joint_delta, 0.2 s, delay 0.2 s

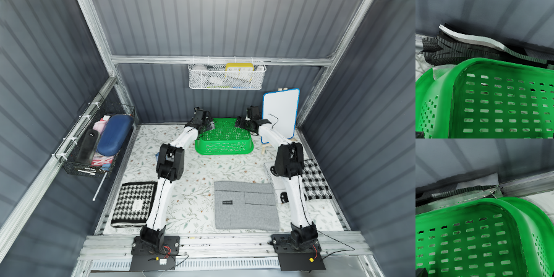R joints 13 144 128 -27 4 25, 645 -155 100, 72 12 -68, -11 -95 -29, 89. L joints -20 142 124 -21 -3 -29, 634 91 104, 75 -20 -63, 4 -94 35, 90. Camera -131 90 864, 65 -1 -76, -1 -100 1

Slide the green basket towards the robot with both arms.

R500497496507493497501 L500501504495500500500
